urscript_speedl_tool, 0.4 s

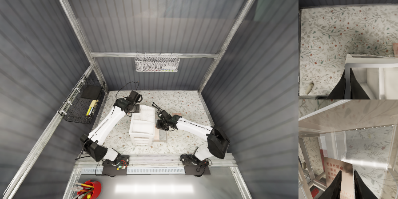R 76 801 342, -38 90 21, 91 40 -7, 25. L -122 647 422, 0 87 49, 100 2 -4, 9. Camera 894, 0 78 63, 100 0 0

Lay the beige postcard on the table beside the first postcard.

speedl(in_tool([0.007, -0.027, -0.032, 0.57, -0.08, 0.10]), a=5) # right
rq_move(211) # right
speedl(in_tool([0.003, 0.001, 0.001, 0.01, 0.01, -0.01]), a=5) # left
rq_move(255) # left
